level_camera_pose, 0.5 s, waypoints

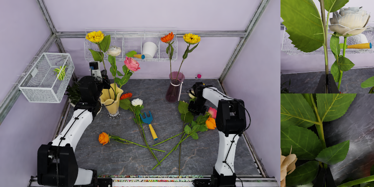R 349 877 549, -1 100 -1, 89 0 -46, 3. L -185 548 602, 15 4 99, 99 -7 -15, 1. Camera 889, 0 77 64, 100 0 0
R587719387499600499589500454003 L454637400515504599599493485001

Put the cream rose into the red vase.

R587719387499600498589500454000 L454641402516506599598493484000
